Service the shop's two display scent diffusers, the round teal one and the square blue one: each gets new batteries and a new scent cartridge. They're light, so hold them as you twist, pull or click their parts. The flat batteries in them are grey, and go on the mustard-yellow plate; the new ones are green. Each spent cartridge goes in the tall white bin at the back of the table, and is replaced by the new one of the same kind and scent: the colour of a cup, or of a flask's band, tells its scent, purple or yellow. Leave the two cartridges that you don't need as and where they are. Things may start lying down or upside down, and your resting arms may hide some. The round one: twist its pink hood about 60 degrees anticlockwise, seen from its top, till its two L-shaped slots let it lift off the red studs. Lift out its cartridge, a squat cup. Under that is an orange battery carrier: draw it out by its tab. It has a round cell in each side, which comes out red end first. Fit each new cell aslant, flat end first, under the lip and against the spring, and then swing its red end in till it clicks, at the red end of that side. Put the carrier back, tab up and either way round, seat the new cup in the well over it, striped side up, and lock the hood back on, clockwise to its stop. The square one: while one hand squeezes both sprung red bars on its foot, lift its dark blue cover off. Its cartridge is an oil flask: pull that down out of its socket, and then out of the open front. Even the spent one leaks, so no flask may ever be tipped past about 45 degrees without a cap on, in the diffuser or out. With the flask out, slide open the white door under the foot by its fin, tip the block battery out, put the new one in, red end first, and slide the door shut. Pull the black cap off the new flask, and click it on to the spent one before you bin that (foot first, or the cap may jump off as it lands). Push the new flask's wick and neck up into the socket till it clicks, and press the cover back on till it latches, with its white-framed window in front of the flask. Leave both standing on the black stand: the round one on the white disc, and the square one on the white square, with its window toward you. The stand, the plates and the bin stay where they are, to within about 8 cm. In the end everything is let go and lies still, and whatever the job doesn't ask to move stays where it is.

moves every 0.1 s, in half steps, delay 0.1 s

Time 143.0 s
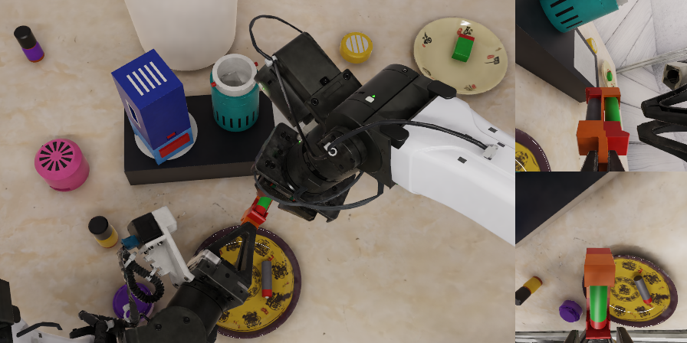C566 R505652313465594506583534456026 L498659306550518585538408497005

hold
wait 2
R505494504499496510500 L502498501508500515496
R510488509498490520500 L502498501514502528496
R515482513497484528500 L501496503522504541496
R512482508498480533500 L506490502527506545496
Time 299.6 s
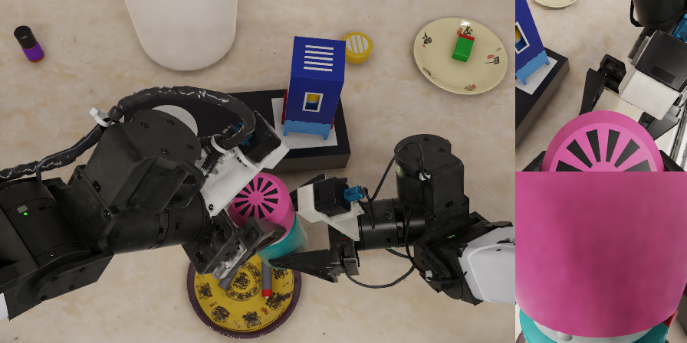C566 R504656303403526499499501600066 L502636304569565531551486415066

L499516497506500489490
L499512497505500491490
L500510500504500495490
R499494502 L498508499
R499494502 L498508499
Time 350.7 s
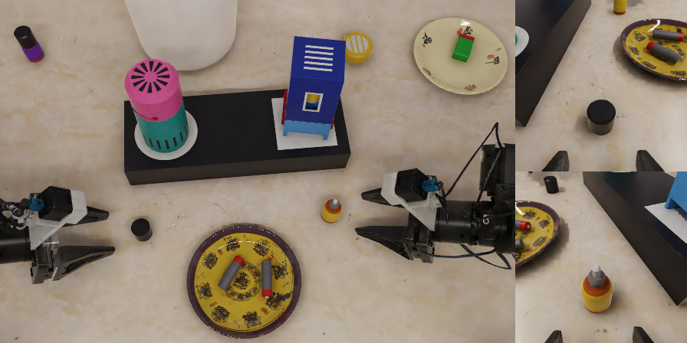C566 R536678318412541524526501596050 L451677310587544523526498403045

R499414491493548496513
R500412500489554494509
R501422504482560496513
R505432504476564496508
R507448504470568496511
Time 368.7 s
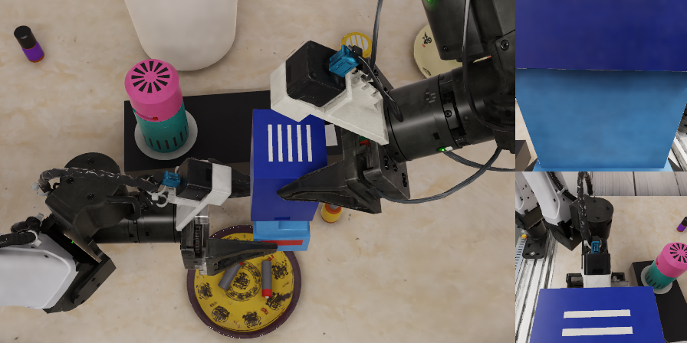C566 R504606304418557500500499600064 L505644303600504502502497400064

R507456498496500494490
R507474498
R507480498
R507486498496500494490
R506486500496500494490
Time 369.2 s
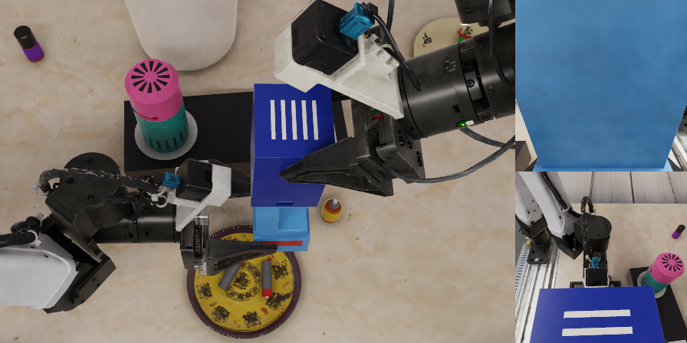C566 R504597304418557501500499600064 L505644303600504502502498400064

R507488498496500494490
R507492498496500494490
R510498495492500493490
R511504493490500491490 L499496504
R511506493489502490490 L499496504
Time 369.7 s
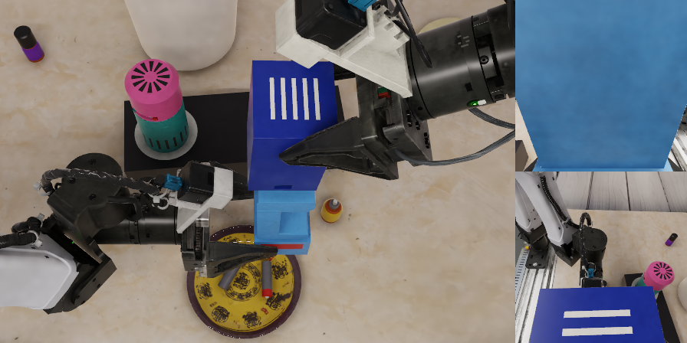C566 R504590305417555502500496600064 L505644302600505501501498400064

R511508493489502490490 L499498504
R511516493489502490490 L499498504
R511520493489502490490 L499498504
R510524495489502490490 L499498504
R510524495489502490490 L499498504
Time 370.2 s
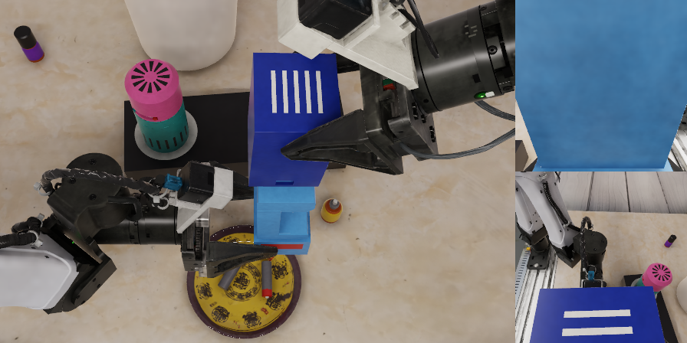C566 R504588305417555502500496600064 L505644302600505501501498400064

R510522495488502492490
R509522497488502492490
R509520497490502492490
R507516498494500494490
R505508497
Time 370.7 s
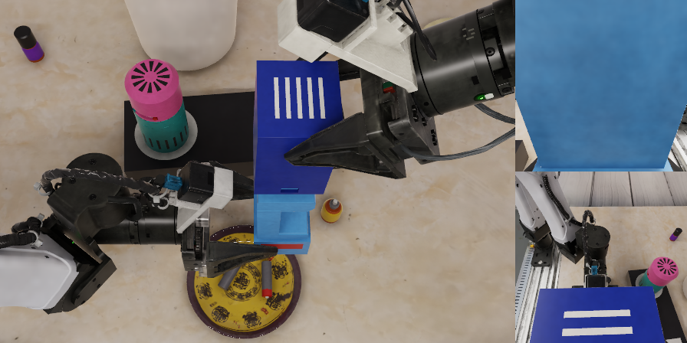C566 R505590304418558500500500600064 L505644302600505501501498400064

R503504499
hold
hold
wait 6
R528502503503504503490 L477498493
R558502502505506504490 L456500486
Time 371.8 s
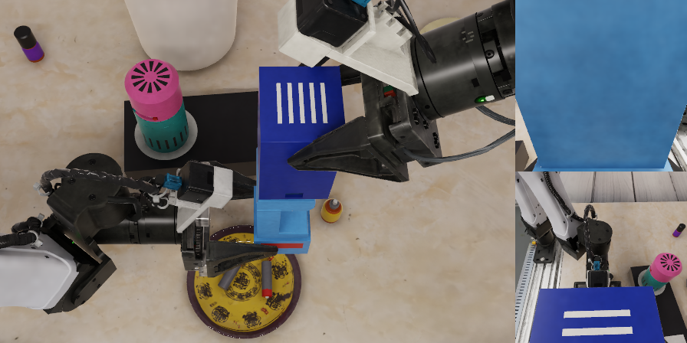C566 R505591304419559499500501600064 L505644303600505501501498400064

R583504498506508506490 L436502477
R559500481504500506490 L452504480
R550516483500496506490 L451506476
R546534494498496506490 L447508470499506502490
R555548505496500507490 L433512467497506501490
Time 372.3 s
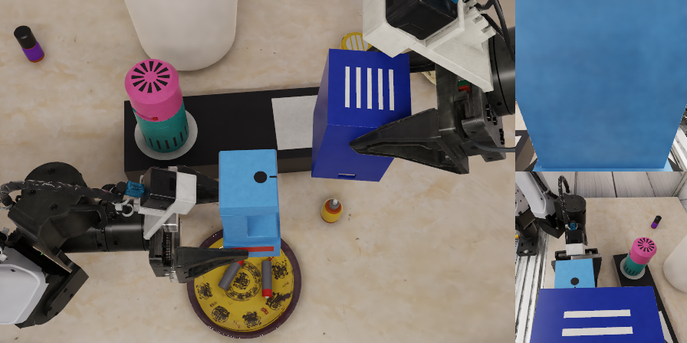C566 R519592308419558510508495600064 L496643301600504504504499400064

R547558516496500505490 L432510465499506502490
R530558516498496506490 L434512464497508503490
R518562521498494506490 L433514461497510503490
R508542515500494506490 L456518467494510504490
R509546524500496506490 L480526472490510505490
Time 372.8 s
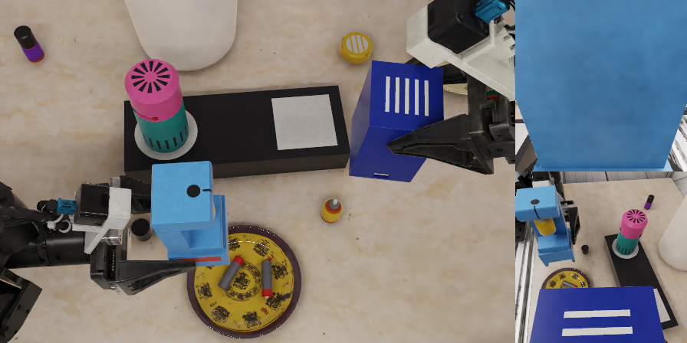C566 R529604314420559512513498599064 L482640297600501506506503400064

R511552531500498506490 L494528479487510506490
R519568538496502507490 L497528484487508506490
R510552527496500507490 L498526487487506506490
R510552528496500505490 L499524489487504506490
R511550531498500506490 L499522491490504505490
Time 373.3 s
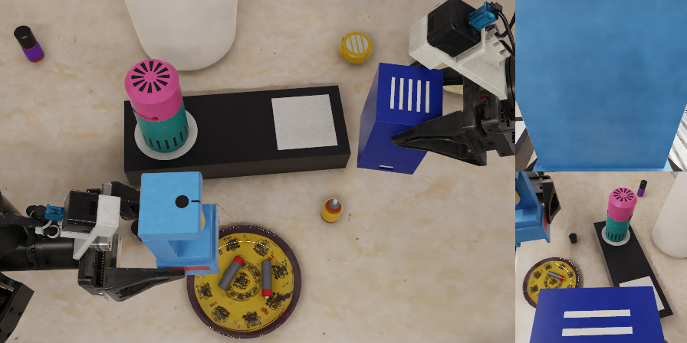C566 R533614322421560514515498599064 L480641295600502503503502400064

R517566537496502505490 L498516493492502504490
R512554527496500507490 L499508496
R510554527496500507490 L499504497
R512554529498500506490
R518568535496502505490
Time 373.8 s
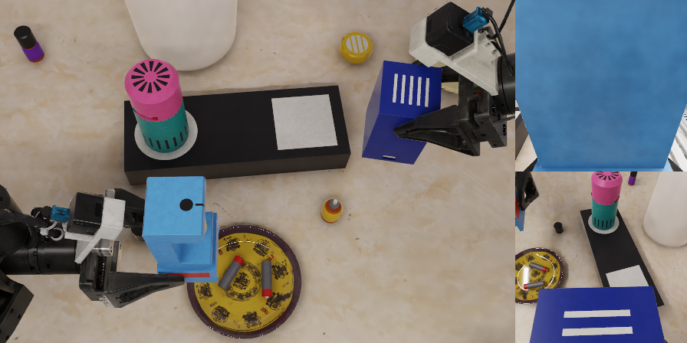C566 R538624329422560516518497598064 L480644294600505502502497400064

R511554523494500506490
R511556525496502507490
R512556527496502505490
R518570533494504504490
R511556523494502506490
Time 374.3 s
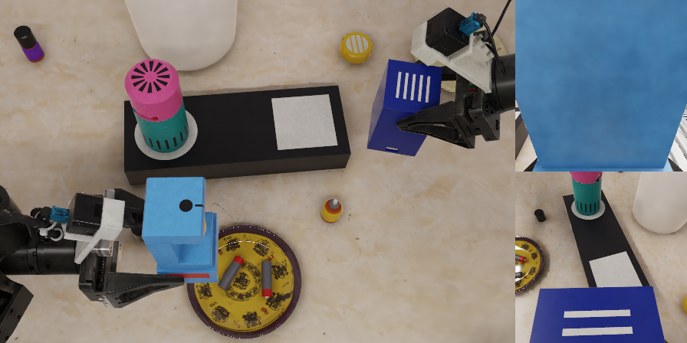C566 R542635337423561518521497598064 L480644294600505501502497400064

R511558523494502504490
R513558525496502505490
R518572533494504504490
R514558521492502504490
R514558521494502504490
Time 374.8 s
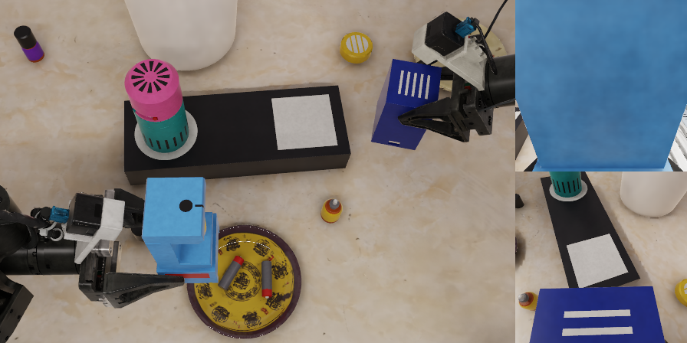C566 R546645345423561520524498597064 L480644294600505501502497400064

R512556521495502503490
R515562526495504503490
R513556523495504503490
R508548515
R504540508
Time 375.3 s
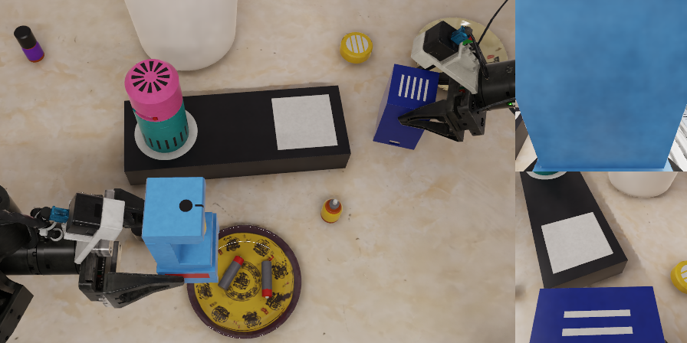C566 R550658352424561522527499596064 L480644294600505501502497400064

R500538500
R499538496495500503490
R497532489492500504490
R495532484491500503490
R495532482491500503490
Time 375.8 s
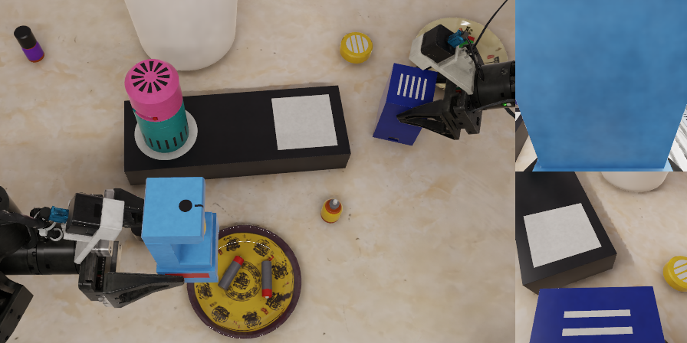C566 R551662355424561524527496596064 L480643294600505502502498400064

R494536479491500503490
R494538479488500504490
R494540479488500504490
R494532481489500503490
R494526479491500503490
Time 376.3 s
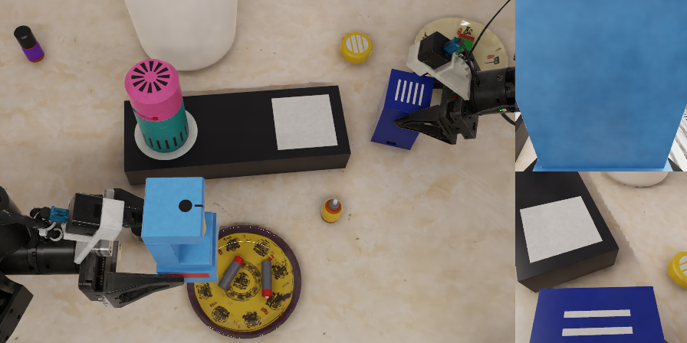C566 R551665355424561524527497596064 L480643294600505502502498400064

R494518479491500503490
R494518479488498504490
R494516479488498504490
R494516479488500504490
R494512481491500503490
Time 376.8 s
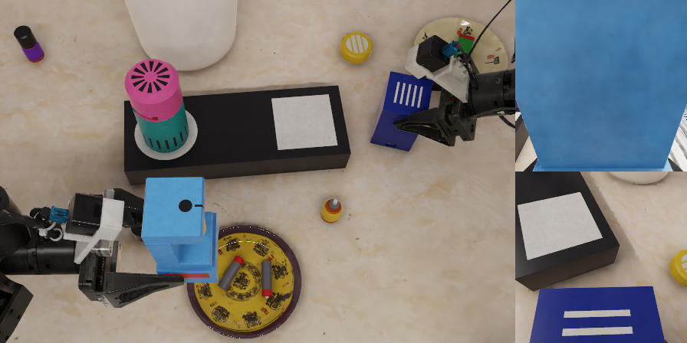C566 R551667355424561523527496596064 L480643294600505502502498400064

R495508484492500504490
R496506486493500502490
R497506489
R499506491
R500504494
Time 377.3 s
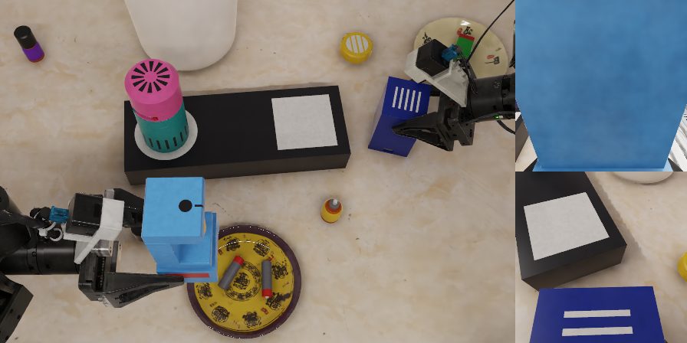C566 R550667353423560522527499596064 L480643294600505502502498400064

R501504496
R501504496
R501504498
R501504498
R501504498
R501504498
R501504498
R501504498
R501504498
R501504498
R501504498
R501504498498500499522
R503502499498500499522
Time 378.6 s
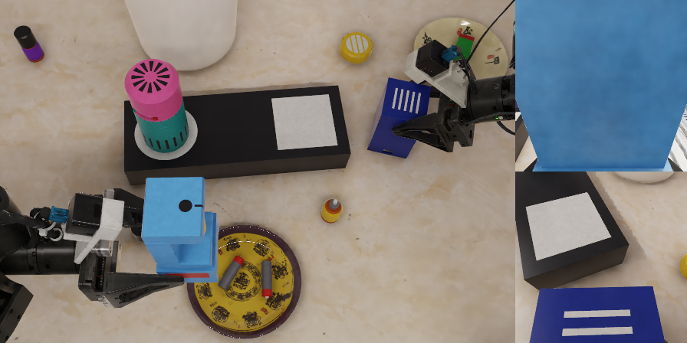C566 R550667353423560521527500596064 L480643294600505502502498400064

R503502499498500499519
R498494506
R496490511508500502500
R496490511509500503500
R522472505509500503500
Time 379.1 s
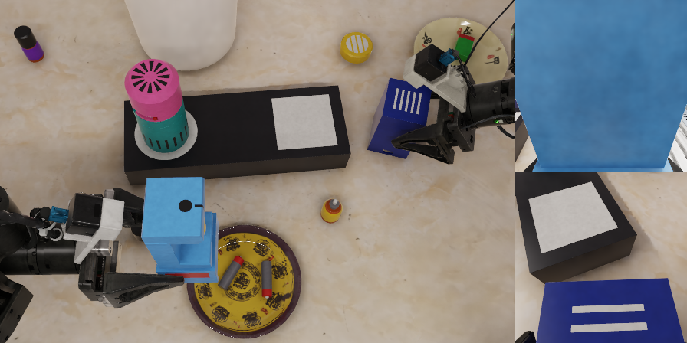C566 R551669351424563519527503596084 L480643294600505502502498400064

R546454496507500504500
R567436488505498504500
R576420487508498502500
R546432488508494502500
R514454484505494504500
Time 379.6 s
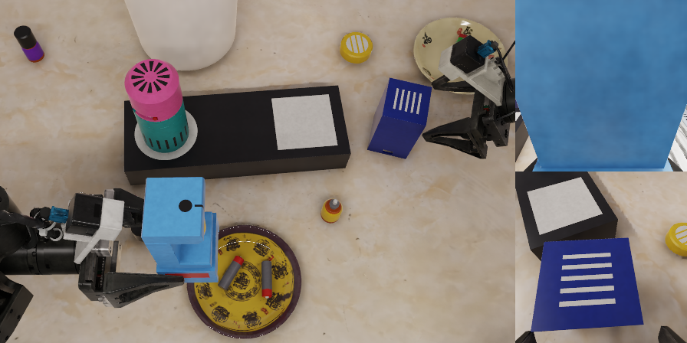C566 R562664351425563522530502595084 L480643294600505502502498400064

R494468485504492506500
R490470492505494504500
R491470497507496504500
R491470501507496504500
R493472502508498502500
